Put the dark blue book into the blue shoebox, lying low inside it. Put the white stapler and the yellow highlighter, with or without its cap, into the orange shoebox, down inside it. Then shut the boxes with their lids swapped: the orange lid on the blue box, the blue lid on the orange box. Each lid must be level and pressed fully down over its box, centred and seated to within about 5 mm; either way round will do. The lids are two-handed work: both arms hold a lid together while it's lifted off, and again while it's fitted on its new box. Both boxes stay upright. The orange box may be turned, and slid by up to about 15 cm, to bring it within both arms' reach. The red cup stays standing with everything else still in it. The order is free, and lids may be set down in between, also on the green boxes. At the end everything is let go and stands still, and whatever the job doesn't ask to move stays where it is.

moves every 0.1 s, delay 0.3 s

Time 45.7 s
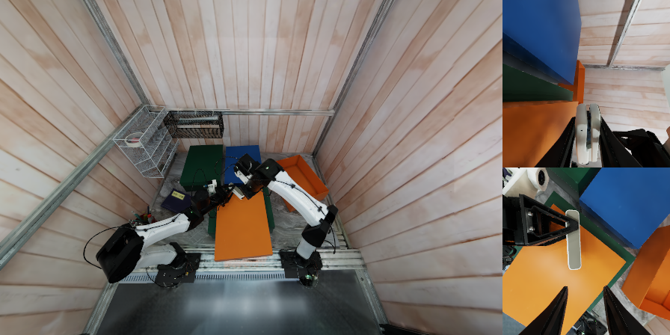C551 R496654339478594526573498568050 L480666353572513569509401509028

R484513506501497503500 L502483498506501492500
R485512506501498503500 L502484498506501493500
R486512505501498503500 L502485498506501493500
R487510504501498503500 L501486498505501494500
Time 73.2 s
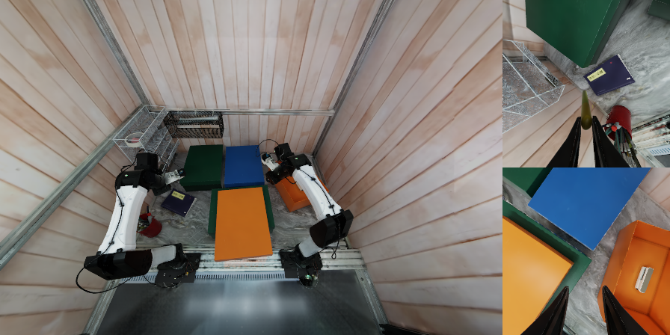C551 R527658362471589535579502561048 L397652350481585550543553427014

R486488491488523510500 L537483528524523503500
R486489491487524510500 L538481528524523503500
R485490491487524511500 L539480528525523503500
R485491490486524511500 L541480527525523503500
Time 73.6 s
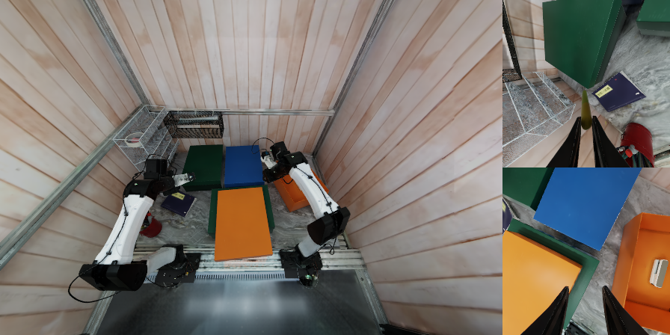C551 R522656361469589533588514545048 L410653356493575566522566428014

R485490489486524511500 L544480522526523501500
R484489490486524511500 L548479517527523500500
R485490491487523510500 L550479510527521497500
R487491491488522509500 L551478505526519496500
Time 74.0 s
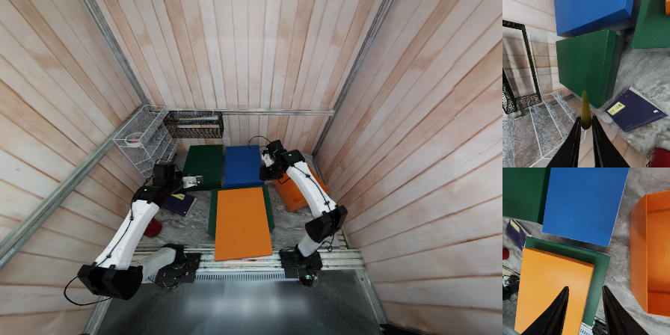C551 R517654360467589530593526525048 L420654360505566575507575434014

R490492493490519507500 L542477504524515495500
R490492493490518507500 L541477502523514494500
R489491493490518507500 L542478501523514493500
R490492494491516507500 L540479500522513493500
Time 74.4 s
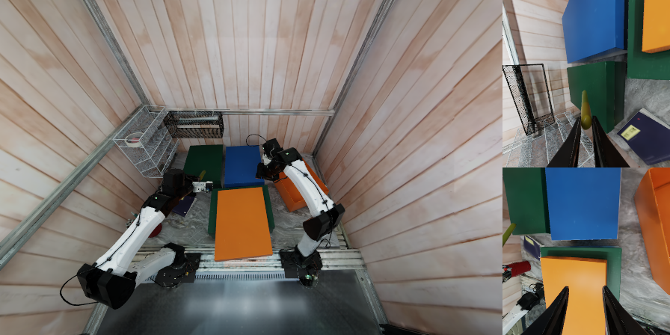C551 R513652358464589528593537502048 L435656360522554581495584446014

R490492493491516507500 L541478499523513492500
R490492493490517507500 L541477498524513491500
R490492494491515506500 L538475498523512491500
R487493495492515506500 L539475498523512491500
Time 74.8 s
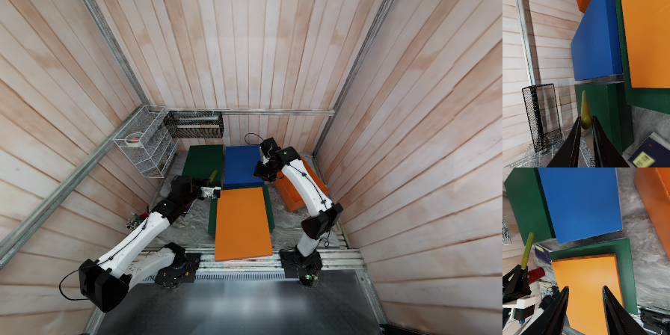C551 R509650357462588527589543484048 L448659359536543583491590457014

R486494496492515506500 L541475498523513491500
R487494497492513505500 L539478498521512491500
R479495504494511504500 L540478496522513491500
R473498508495509503500 L542475494523514490500
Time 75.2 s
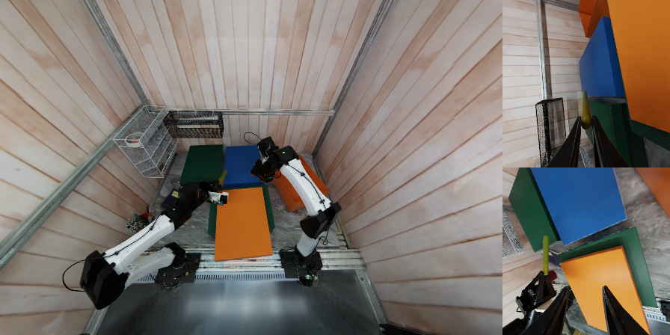C551 R506648356459588526582547468048 L460660356549531581491595470014

R475500507496506501500 L535474494521512490500
R475507509498505500500 L528473494519510490500
R477509511499504499500 L521470496518508490500
R483506509500503499500 L515472496515506491500
